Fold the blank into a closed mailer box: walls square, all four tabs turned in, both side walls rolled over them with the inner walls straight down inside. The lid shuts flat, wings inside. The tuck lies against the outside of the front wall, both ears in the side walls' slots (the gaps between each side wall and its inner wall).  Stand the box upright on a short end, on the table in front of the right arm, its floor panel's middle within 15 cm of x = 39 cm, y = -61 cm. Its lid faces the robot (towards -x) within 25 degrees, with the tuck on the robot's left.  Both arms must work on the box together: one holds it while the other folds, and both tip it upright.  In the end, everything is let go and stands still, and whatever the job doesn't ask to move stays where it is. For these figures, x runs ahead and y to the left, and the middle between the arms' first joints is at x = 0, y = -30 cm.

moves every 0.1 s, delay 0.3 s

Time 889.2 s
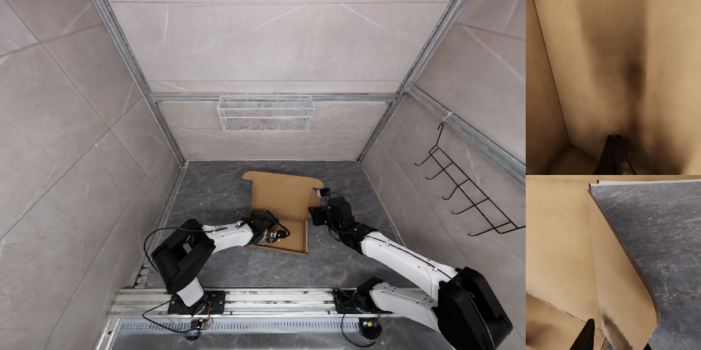C549 R556667351472562573596517522026 L497695337505589545488545411000

R503503493493515493495 L491522477488503503500
R502503495491520490500 L491522477488503503500
R502506497489523489500 L491522477488503503500
R501506497489524489500 L491522477488503503500
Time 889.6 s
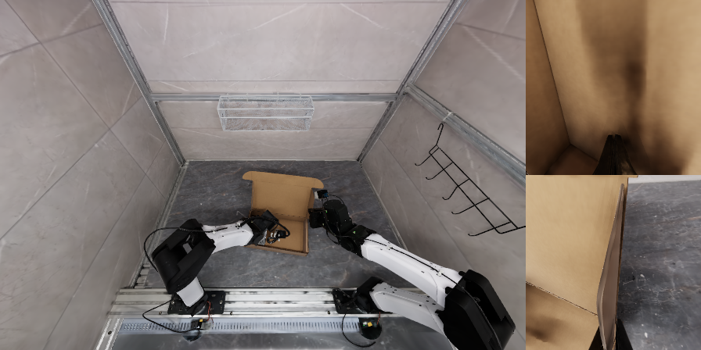C549 R553667348475563573597516520007 L497695337505589545488545411000

R501506496490525489500 L491522477488503503500
R501506495492525490500 L491522477488502503500
R501505495493526490500 L491522477488503503500
R502505494495526490500 L491522477488503503500
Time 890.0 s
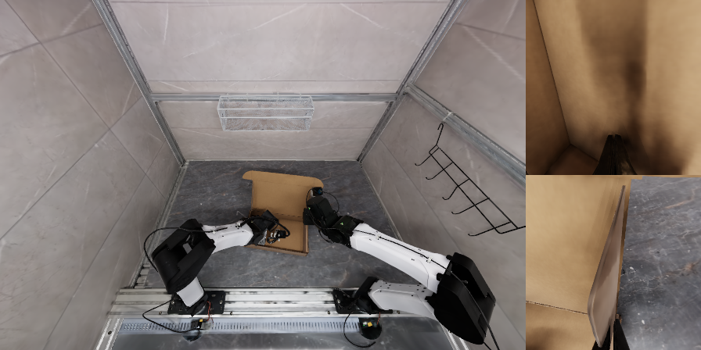C549 R551666348497572570600506499005 L497695337505589545488545411000

R502505494496526489500 L491522477488503503500
R504505493498518492500 L491522477488503503500
R506504492499511495500 L491522477488503503500
R506504491499506497500 L491522477488503503500
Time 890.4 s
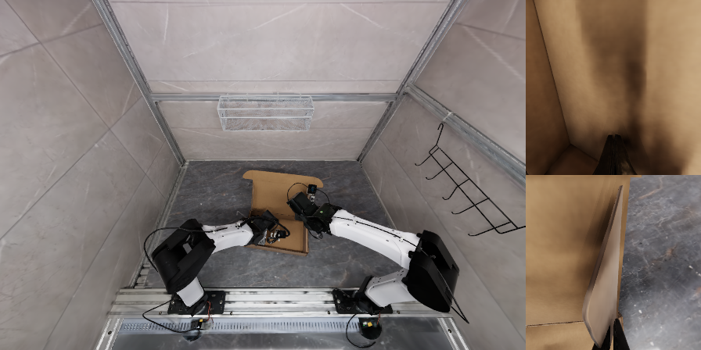C549 R550666349520575563597495475005 L497695337505589545488545411000

R506504492499503496500 L491522477488503503500
R505504492498502496500 L491522477488502503500
R505504493498501495500 L491522477488502503500
R505504494498501495500 L491522477488503503500
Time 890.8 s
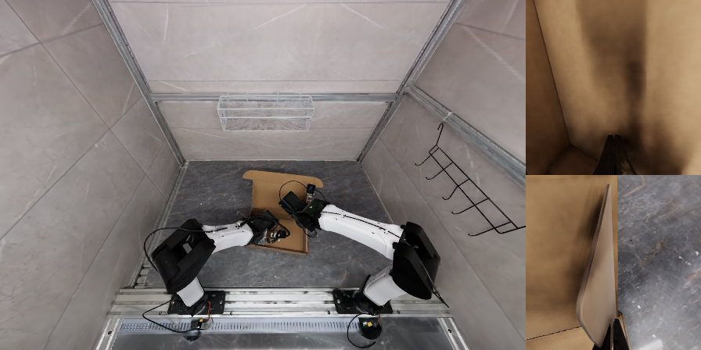C549 R549666349529574560593493464004 L497695337505589545488545411000

R505504497499501496500 L491522477488503503500
R504503499 L491522477488503503500
R503502499 L491522477488503503500
R502501499 L491522477488503503500
